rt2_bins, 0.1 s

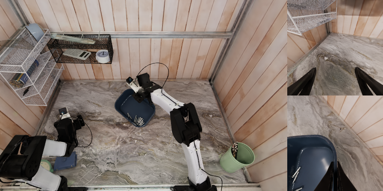R 522 -28 119, 57 36 -74, 71 -67 23, 5. L 372 349 92, 88 34 -32, 36 -93 -1, 86. Camera -123 -61 883, 64 -1 -77, -1 -100 0

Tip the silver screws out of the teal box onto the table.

0 135 120 133 118 118 130 255 128 128 128 128 128 128 0
